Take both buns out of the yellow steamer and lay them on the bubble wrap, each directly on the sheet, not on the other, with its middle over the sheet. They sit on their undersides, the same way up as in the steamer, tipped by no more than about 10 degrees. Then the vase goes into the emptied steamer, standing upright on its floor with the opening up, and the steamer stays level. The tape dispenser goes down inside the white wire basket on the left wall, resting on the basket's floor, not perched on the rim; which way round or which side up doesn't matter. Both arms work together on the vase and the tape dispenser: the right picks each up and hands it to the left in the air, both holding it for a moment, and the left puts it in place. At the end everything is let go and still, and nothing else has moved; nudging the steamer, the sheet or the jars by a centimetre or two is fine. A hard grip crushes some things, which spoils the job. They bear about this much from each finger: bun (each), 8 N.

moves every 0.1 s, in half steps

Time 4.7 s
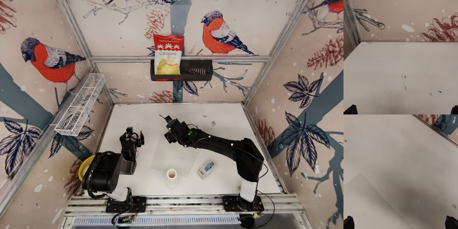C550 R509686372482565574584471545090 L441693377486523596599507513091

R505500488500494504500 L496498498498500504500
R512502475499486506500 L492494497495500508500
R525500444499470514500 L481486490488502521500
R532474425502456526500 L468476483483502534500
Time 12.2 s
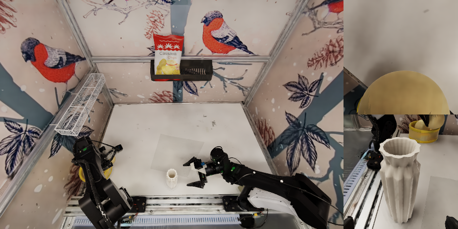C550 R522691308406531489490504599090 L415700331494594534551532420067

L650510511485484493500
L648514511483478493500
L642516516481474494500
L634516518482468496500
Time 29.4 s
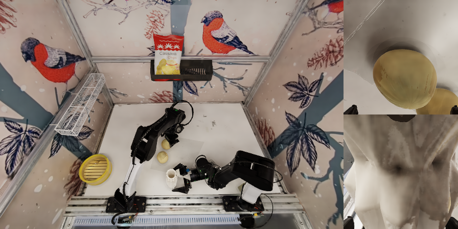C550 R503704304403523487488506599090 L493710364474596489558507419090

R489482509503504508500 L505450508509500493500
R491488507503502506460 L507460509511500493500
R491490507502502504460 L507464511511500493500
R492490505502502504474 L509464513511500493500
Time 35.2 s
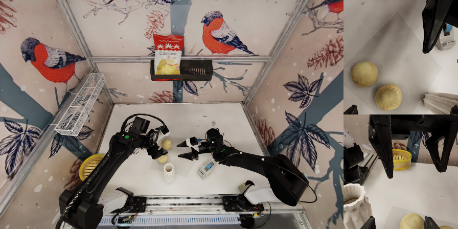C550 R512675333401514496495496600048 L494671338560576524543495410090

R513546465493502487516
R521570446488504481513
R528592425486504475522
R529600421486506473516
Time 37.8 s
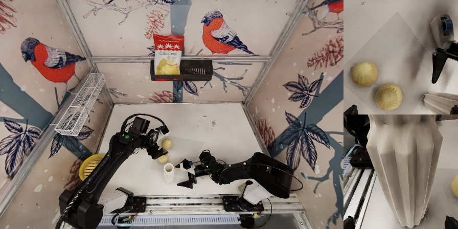C550 R510705310406533492496512599089 L494671338560576524543495410090

R421470515515504535500
R425458519515504537500
R441456519515504533500
R455462516512504525500
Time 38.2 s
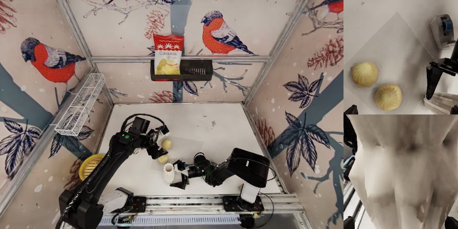C550 R501705311403523493495508600089 L494671338560576524543495410090

R473470514508504517500
R481476512507504513500
R487484511505502510500
R489490509505502508500
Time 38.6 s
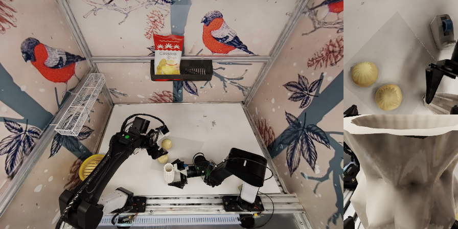C550 R499703311402518494495506600089 L494671338560576524543495410090

R491492509503502506460
R491492509503502506460
R491494507502500504469
R494494505502500504483
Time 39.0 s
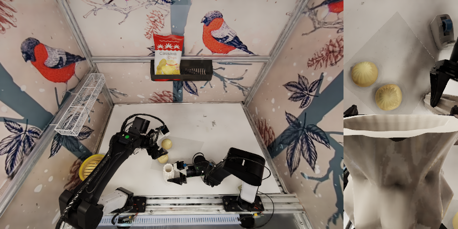C550 R498703312402517495496505600058 L494671338560576524543495410090

R496494502502500502483
R498494502502500502483
R498494502
R498494502
R498494502
R498496500
R498494500
R498494500
R500494500
R500496500
R500496500
R500496500
R500496500
R500496500
R500496500
R500496500
R500496500
R500496500
R500496500
R500496500
R500496500
R500496500
R500496500
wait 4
R502482500 L504492500504502496500
R504466500 L508482499507504489500
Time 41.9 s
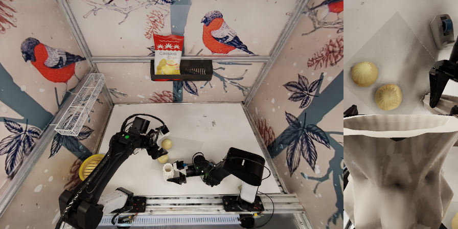C550 R497701312401516495496504600058 L494671337560576524542495410090

R512434503 L520462498514510477500
R520414504 L530440499521514464500
R552422518495498494490 L536430503524516458500
R577442533493498491490 L537428505524516458500
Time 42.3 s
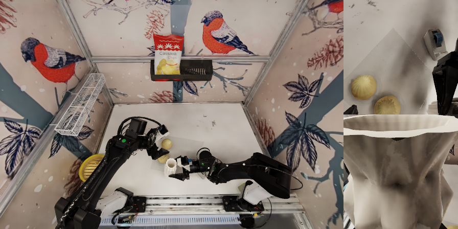C550 R502683314400509497497499600058 L497664336570566527538498407090

R593476556489498485490 L533440505521514464500
R596500560486494481490 L527452506516512471500
R562518571484490481490 L519466506510508479500
R529518582485486485490 L511476507507504485500
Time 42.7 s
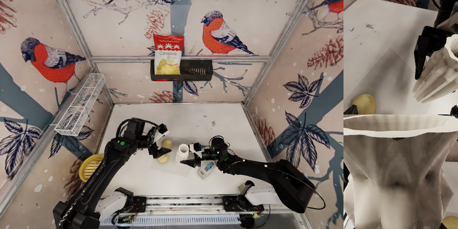C550 R515678330401512503503499600058 L500659336579555527533501405090

R497516581487484491490 L506482505503502490500
R486522573487484491490 L504486504501502492500
R488526545487486493490 L504486504501500494500
R492522529487490493490 L503488506501500494500
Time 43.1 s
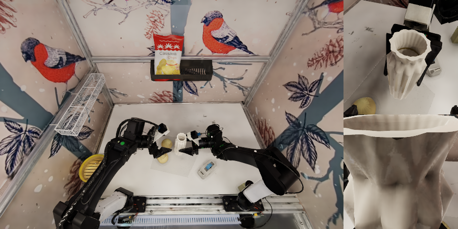C550 R513678343401514499499500600058 L501658336580553527532500405090

R497520508490490495490 L502490504
R500518500490492495490 L502492504
R502520496488494495490 L502496502
R502520496488494495490
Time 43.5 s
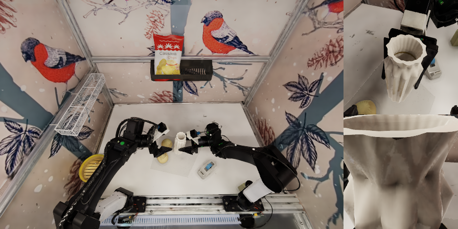C550 R513678344401513497497500600058 L501657337581552528532500405090

R502520498488496495490
R502520498488496495490
R502518498490496495490
R502510498492498497490
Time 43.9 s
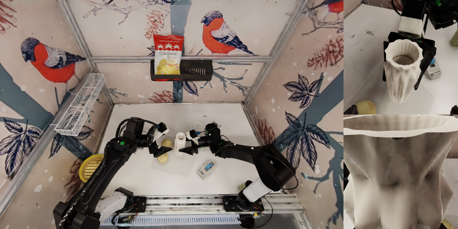C550 R513680344401515495496504600058 L501657337581552528532500405090

hold
hold
hold
hold
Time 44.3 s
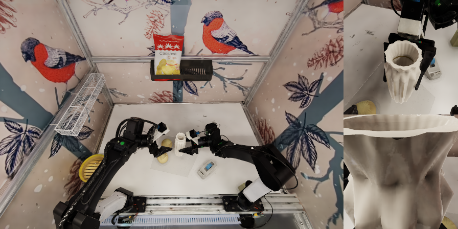C550 R513680343401515495495505600058 L501657337581551528532500405090

hold
L510506503
L521512508
L544526516
L560542523
L567548530
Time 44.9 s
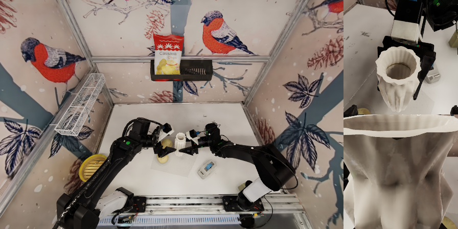C550 R513680343401515495495505600058 L508660337582552524529499404090

L565542536502494502500
L555530537506492499500
L549524534506492499500
L534516527506492499500
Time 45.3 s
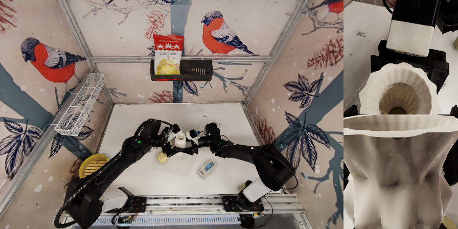C550 R513680343401515495496506600058 L517666341581553524529499404090

L526512524504492500500
L514508517504494500500
L507506511504494500500
L505506508
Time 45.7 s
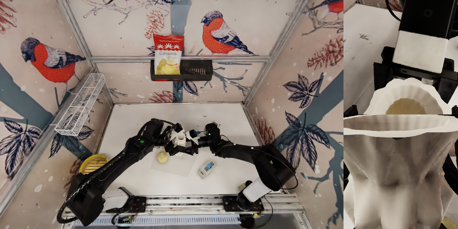C550 R513680343401515495496506600058 L519666343582551526531500405090

L503508506
L502508504500498502460
L502510502500498502460
L502510502500498502468
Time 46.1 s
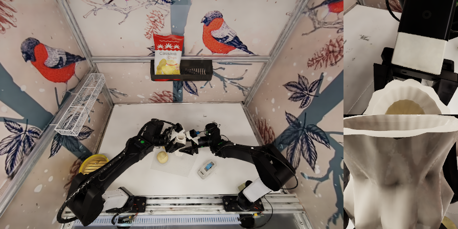C550 R513680344401516495496506600058 L519666343582551527531500405058

L500510504500498504483
L500508504500498504483
L500508502498498502483
L500508502
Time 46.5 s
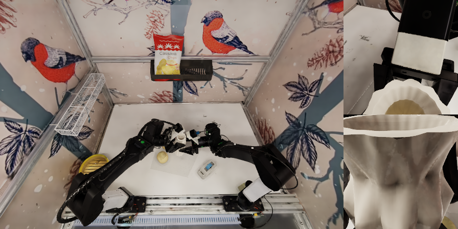C550 R514680344401516495496505600058 L519666343582551527531501405058

L500508502
L498508502
L498508500
L498508500
L498506500
L498508500
L498506500
R500498500500500500533 L498508500
R500498500500500500533 L498508500
R500502500500500498524
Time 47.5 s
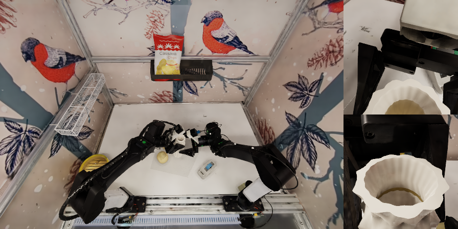C550 R513678345401513496496503600089 L518673344578556527534498406058

R504514496495500494500 L504472498505504494490
R520518496494500495500 L492452499513506489490
R534516497494500495500 L478452498513506489490
R560510497495498494500 L441454493511500489490
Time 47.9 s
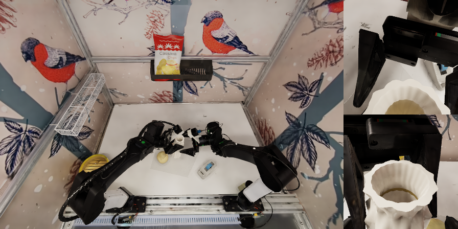C550 R515676345401513496496502600090 L516671344578556528535498406058

R584512495495498492500 L407464490509494491490
R581524481496492482500 L370478485507472493490
R567540462498488474500 L352488479504454498490
R543554446501480460500 L343492477502438498490
